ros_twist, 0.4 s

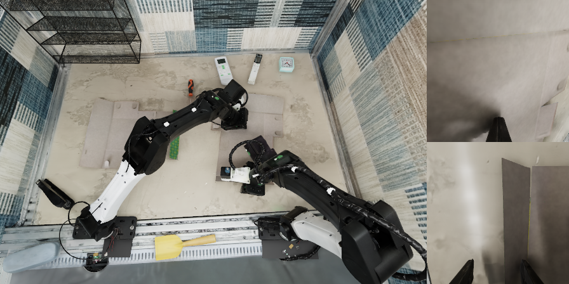R 142 -158 30, -6 33 -94, 99 -10 -10, 45. L 374 -173 16, 0 -58 -81, -11 -81 58, 0. Camera -11 -49 807, 37 0 -93, 1 -100 1

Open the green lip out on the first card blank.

right_twist: {linear: {x: -0.026, y: -0.003, z: -0.032}, angular: {x: -0.02, y: 0.02, z: 0.05}}
right_gripper: {position: 0.046}
left_twist: {linear: {x: 0.000, y: 0.000, z: 0.000}, angular: {x: 0.00, y: 0.01, z: 0.00}}
left_gripper: {position: 0.000}
